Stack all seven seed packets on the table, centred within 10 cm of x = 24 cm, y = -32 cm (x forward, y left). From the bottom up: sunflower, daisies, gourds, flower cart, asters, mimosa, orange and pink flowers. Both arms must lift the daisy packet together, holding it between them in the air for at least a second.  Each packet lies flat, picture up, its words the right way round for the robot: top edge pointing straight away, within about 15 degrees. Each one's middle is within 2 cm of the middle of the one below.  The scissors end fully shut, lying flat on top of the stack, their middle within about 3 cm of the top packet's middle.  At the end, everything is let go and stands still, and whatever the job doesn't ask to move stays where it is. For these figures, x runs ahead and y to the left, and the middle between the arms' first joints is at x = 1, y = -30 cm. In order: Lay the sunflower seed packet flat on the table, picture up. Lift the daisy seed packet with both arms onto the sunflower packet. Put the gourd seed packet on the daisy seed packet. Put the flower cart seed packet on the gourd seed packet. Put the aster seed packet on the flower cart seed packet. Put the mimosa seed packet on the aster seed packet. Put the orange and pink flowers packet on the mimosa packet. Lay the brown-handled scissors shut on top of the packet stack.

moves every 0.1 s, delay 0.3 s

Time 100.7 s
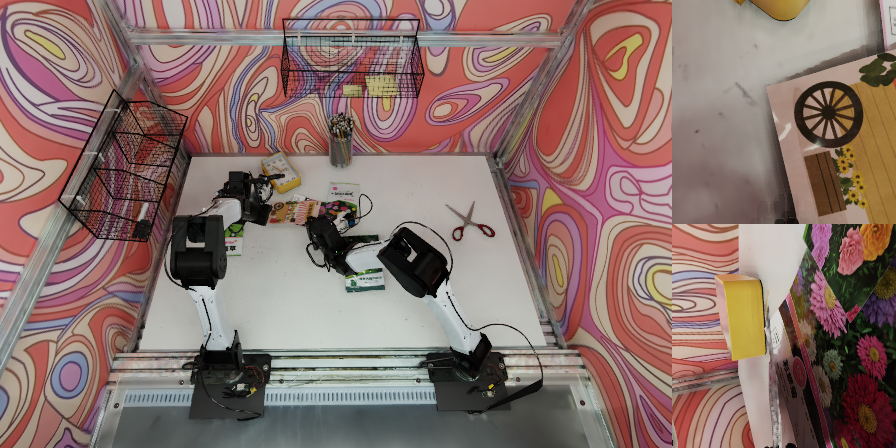C557 R481738411460535584516594469004 L444743417521586547594496466000

R504470490 L492450522516500500500
R505473487 L492450523516500500500
R504475487 L493454521515500500500
R502476487 L495466516511500500500
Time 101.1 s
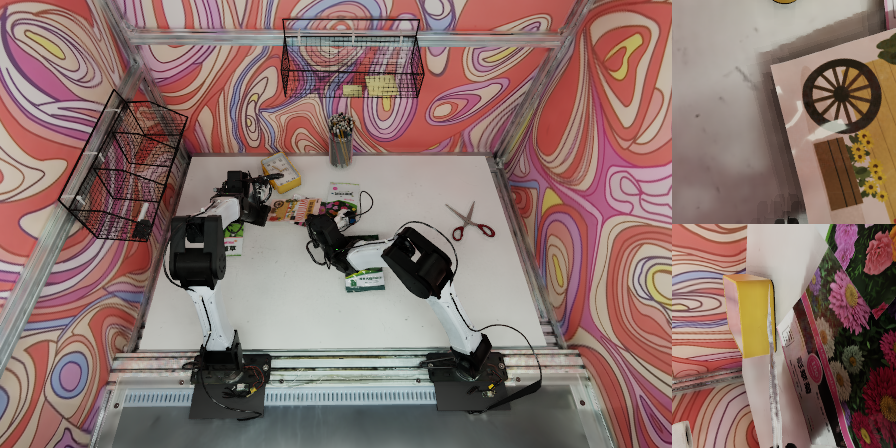C557 R481734411460536584516593468004 L443743416521587545594496465000

R501477487 L498484508506500500500
R502477487 L500498503
R502476487 L500504500
R501477490 L500504499
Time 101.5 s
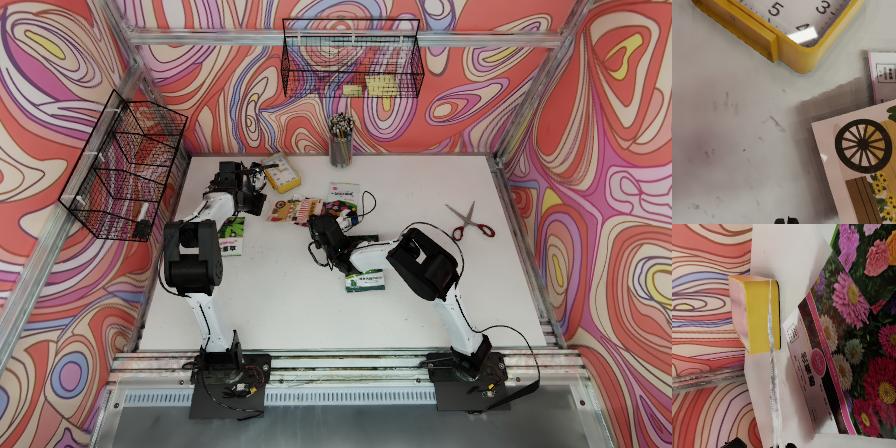C557 R483732408460536584517593468004 L441731421521580556594500465000

R500478493 L500504499
R500481494 L500505499
R500482494 L500505499
R500482494 L500505499
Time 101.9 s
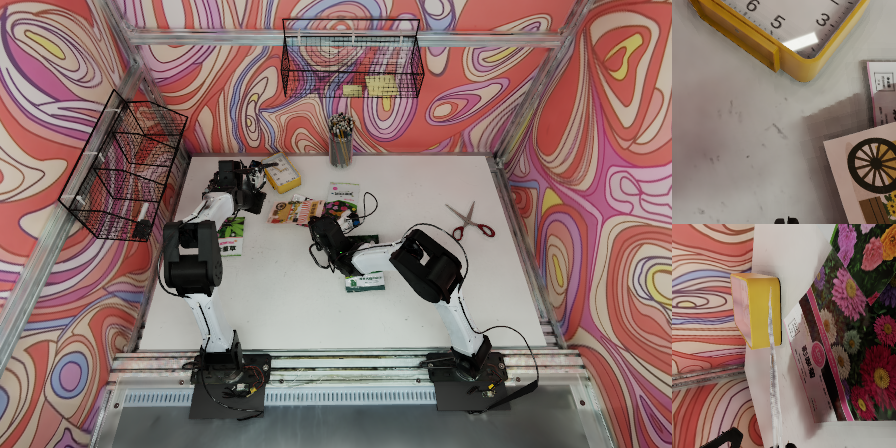C557 R484730406460536584517593469004 L441730422521580557594500465000

R499481495 L500505498
R499483496 L500505498
R499489497 L500505498
R500498499 L500505498
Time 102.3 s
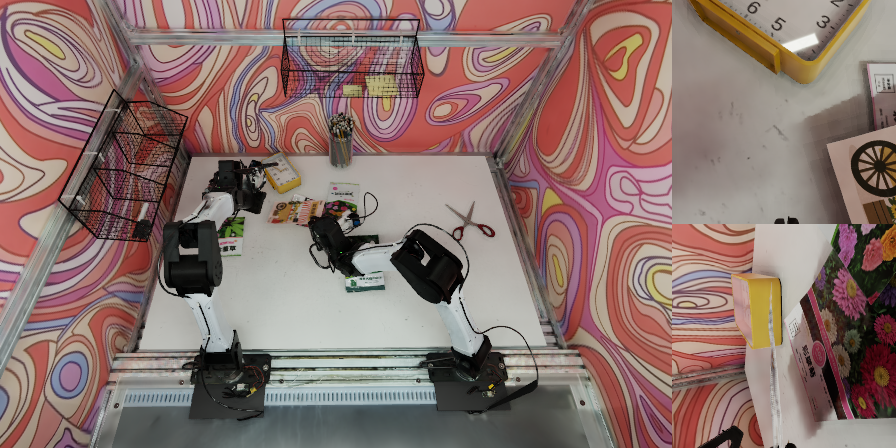C557 R484729406460536585517593469004 L441730422521579557594501465000

R501503500 L500505498
R501504500 L500505498
R500503500 L500504499
R500502500 L500503500
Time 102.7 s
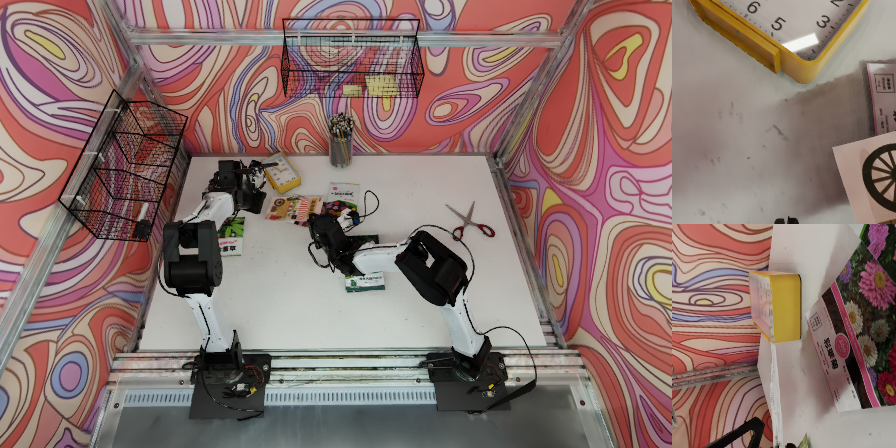C557 R483725405460533585515594470004 L441730422521579557594501465000

R500502500 L500502500
hold
R500502500
hold
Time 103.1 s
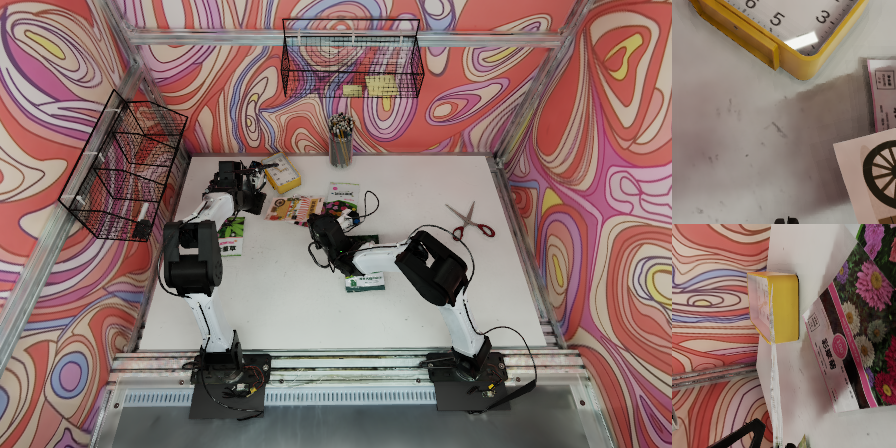C557 R484725405460534585515594470004 L441730422521580557594500465000

R500502500
R500493499501492504498 L505490498496500493514
R500485497503485507498 L509479496492500486512
R507474496505478511498 L516472493489500479521
R514460500508475515498 L520468490487500476511
R522454501509475516498 L525476484486500476518
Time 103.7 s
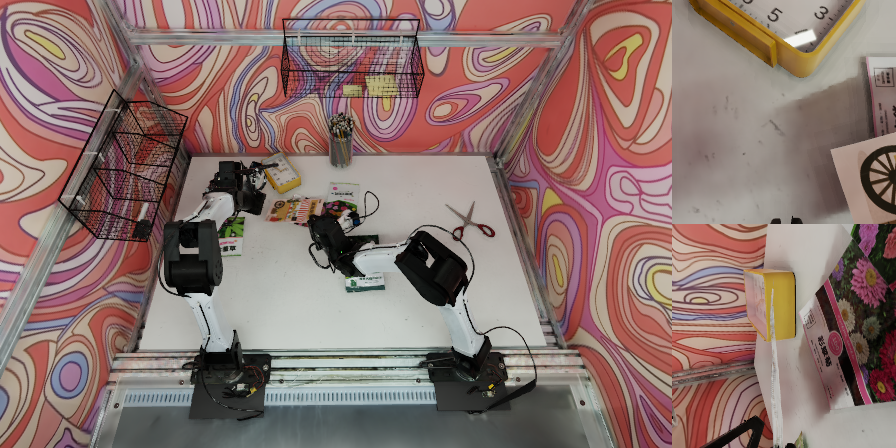C557 R484727403458535584516594469004 L442730421523580555594498465008

R525456499510475515498 L528483480484500477513
R524463495509475513498 L526486480485500479507
R526468493509476512498 L526486482486500481513
R528471492509477511498 L526484483488500482512
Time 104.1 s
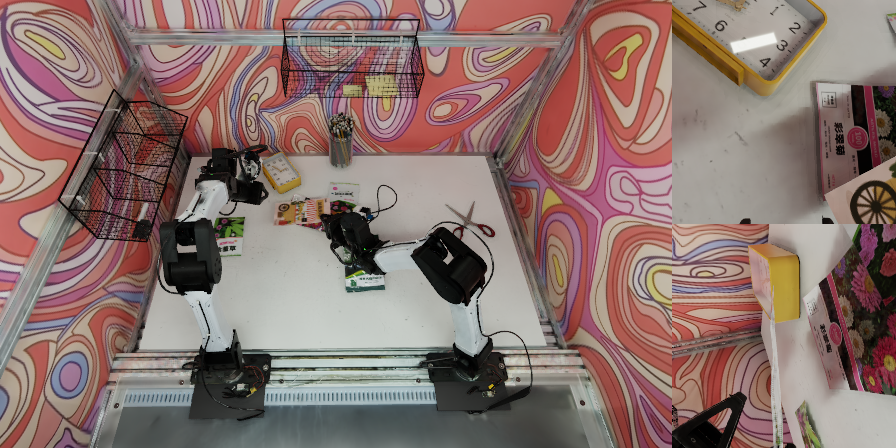C557 R493723404441530575512595471004 L446721421538579549591477466032

R531471492509477511498 L527483484488500482506
R522471492509481509498 L523485486490501485500
R522472492510481509498 L523483488491501485505
R526473491510481509498 L525482488491500484505
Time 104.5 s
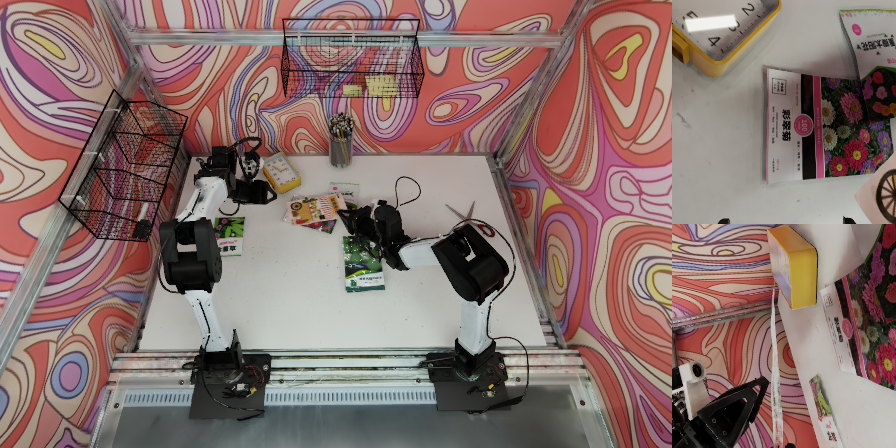C557 R505719404427523564507596474003 L452719417550577540586458471047

R532476491510480509498 L528481487491500483500
R528478493510484508498 L526483489492501486500
R528479493510483508498 L528480488492501485500
R529482492510481509498 L530478488492501483500
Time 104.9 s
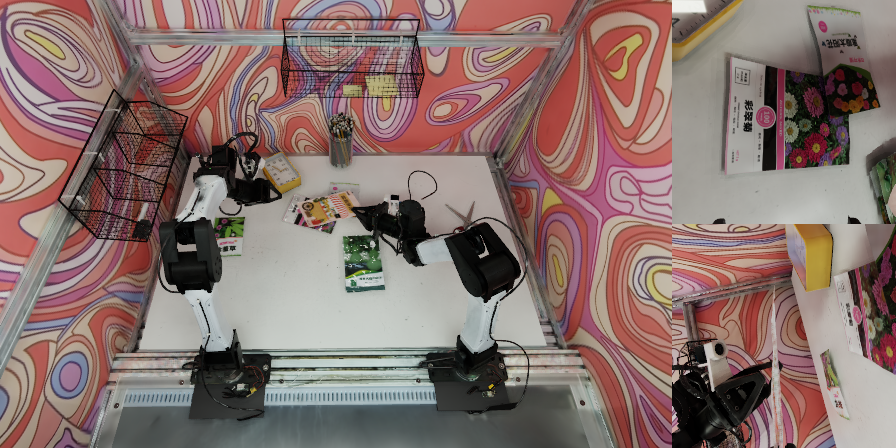C557 R516716404417515554502597477003 L456716414559573535581446477051

R530488492508481508498 L530476488492501482500
R532502499506483508498 L535473486491501479500
R527509501505482508498 L539471484490501476500
R516507504505488505498 L544473480489501474500
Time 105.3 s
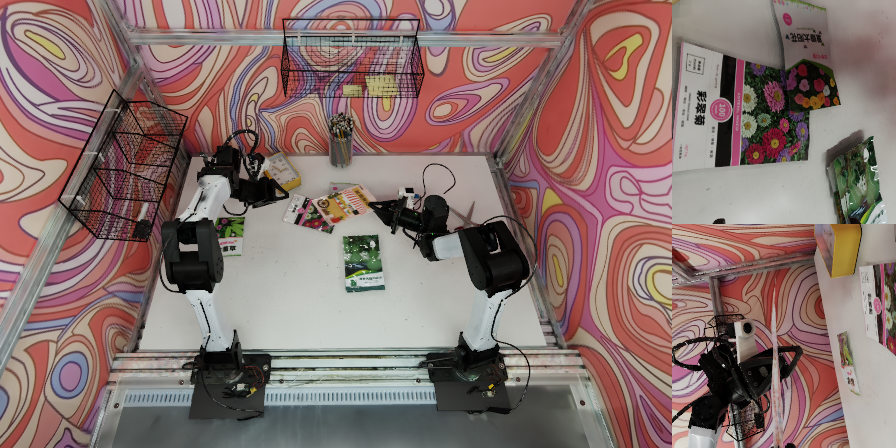C557 R527711405411505545497598483003 L463713412568567530573434482051

R508503504504494502498 L547474477488502473500
R501494501505496501498 L544466481490501471500
R499493501505497500498 L540458488493501470500
R500494501505497500498 L535461489494501470500
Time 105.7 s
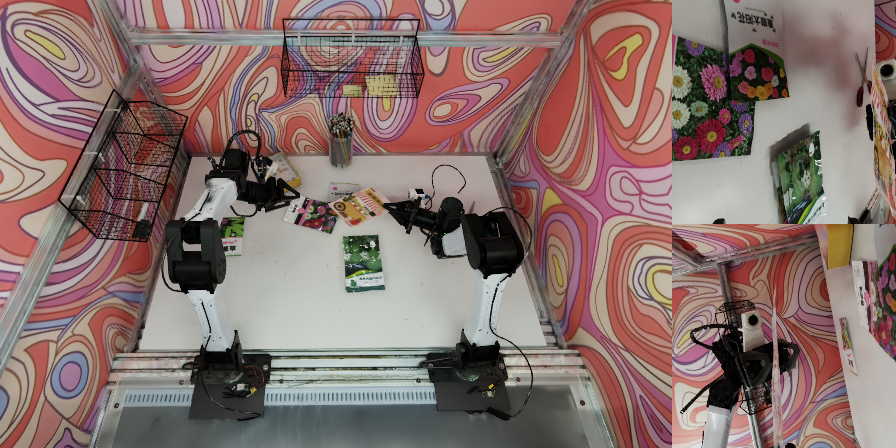C557 R537716407407499537491598480003 L473712408580555523558419492051

R500496501504498500498 L530468488494502472500
R500496502504498500498 L524473488496503478500
R500496502504498500498 L517476491498503482500
R500496502504498500498 L512477493500503486500
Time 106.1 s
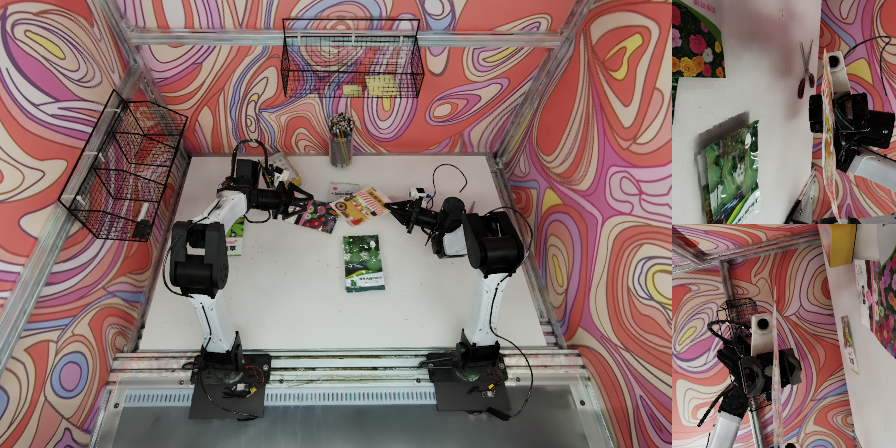C557 R537716407407498537491598481003 L484710404591536519536407505051

L510482493500503488500
R500503500 L509485492500503490500
R500504500 L509488492501503492500
R500503500 L508491493500503493500
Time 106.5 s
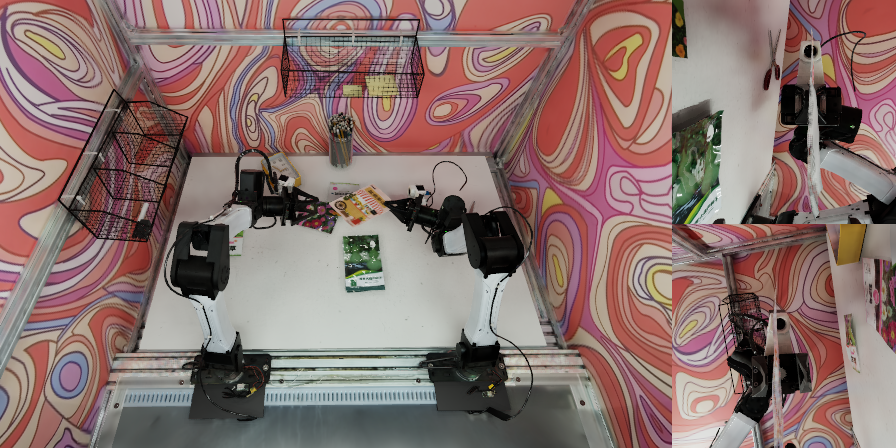C557 R537714407406497535491598485003 L488710402596523517521403513051

L508494493500503493500
L507496493499503494500
L507497494499503495500
L506496495500503497500
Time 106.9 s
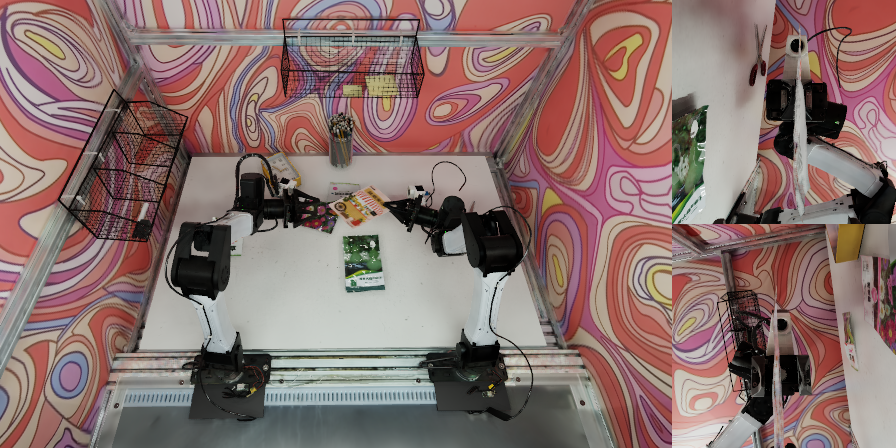C557 R537714407406497534491598485003 L489710401597517517514402515051

L505494496501503497500
L505495495501503498500
L504496495501503498500
L504498495501503499500
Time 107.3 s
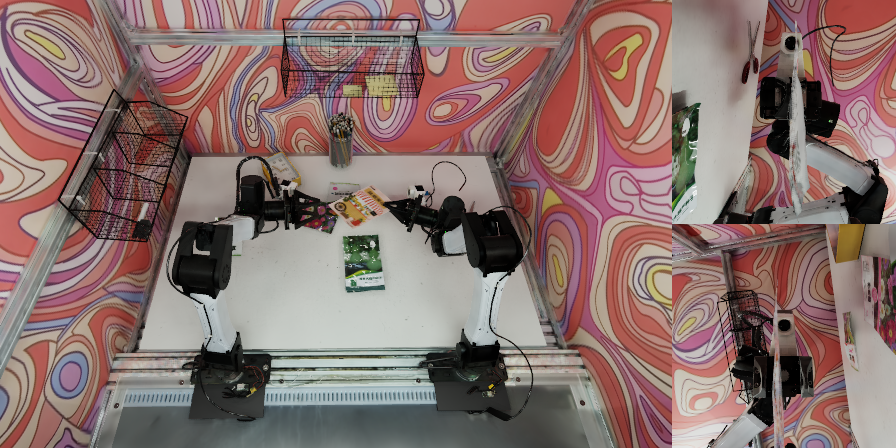C557 R537714407406497534491598485003 L490710400598514517511402517051

L504498496
L503499497
L501499498
hold
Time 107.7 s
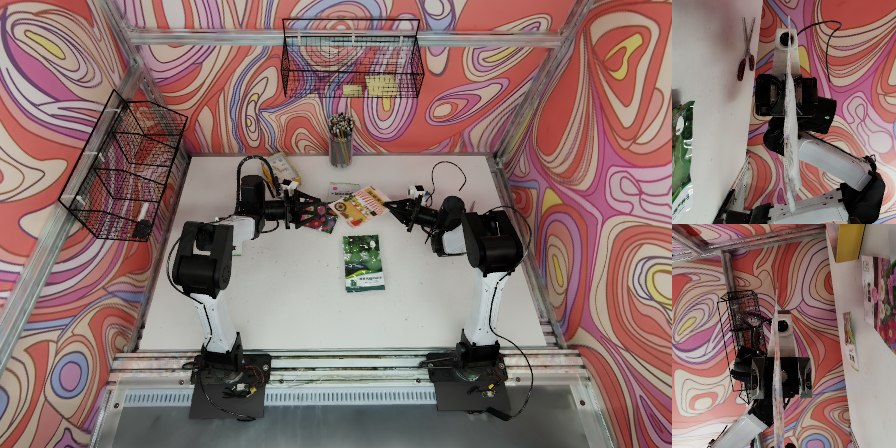C557 R537714407406497534491598485003 L490709400598512515510402516051

hold
hold
L514500504
L528501508
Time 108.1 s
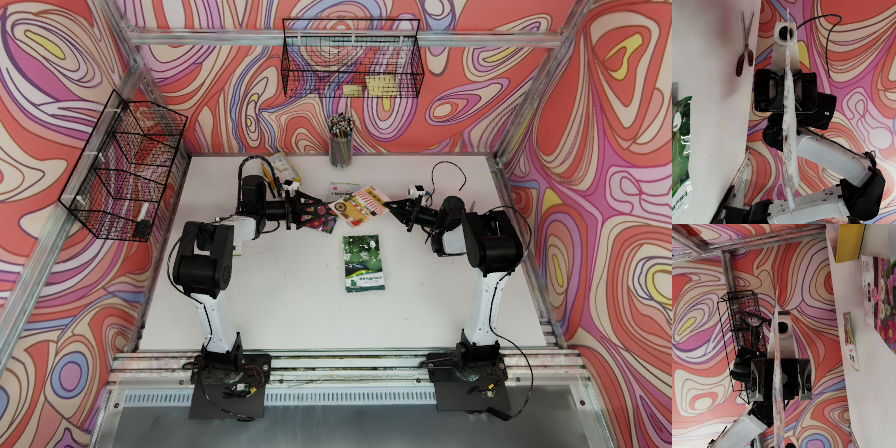C557 R537714407406497534491598485003 L491709399598512514510402516051

L531501510501500500500
L530501512501499500491
L526497514502497500491
L516495514502496500460
L508494514502496500460
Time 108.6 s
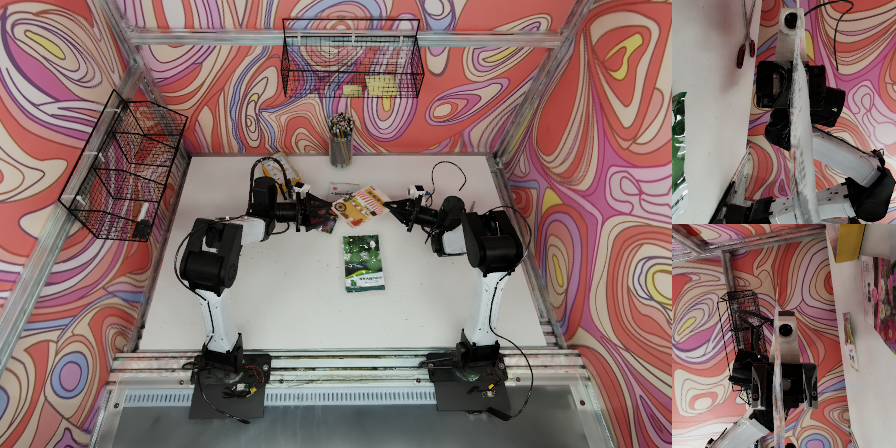C557 R537714407406497534491599485003 L500711397599512509511402517049

R500500500499500500528 L503494512502496500476
R500497499500500500528 L501497510500496500500
R509497495500499500519 L501497510500496500500
R518498490 L501497509501497500500
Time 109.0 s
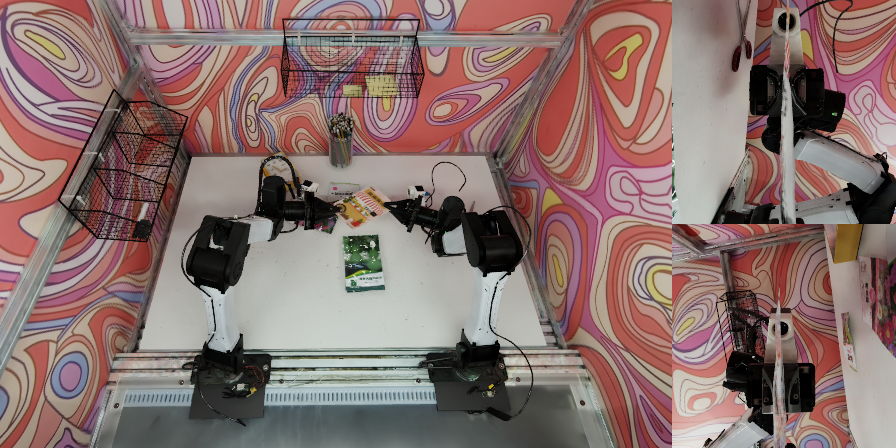C557 R537715407406497534492599485007 L504711399599512509510402515004

R530498485 L501497507
R539497482 L501496505
R531492484 L501497502
R528490485503498501500 L500498503501499500498
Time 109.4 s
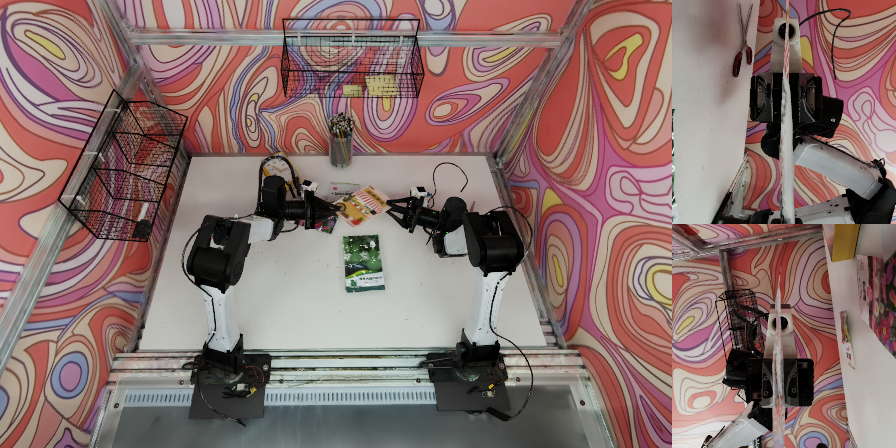C557 R540716406406498534492598484030 L504711400599512512510402516003

R527490485503498501500 L500499504501498500498
R517490487507497494505 L500500503502490501498
R507492490510496486505 L500500501502483502498
R495489491513494481507 L501504488502477504498
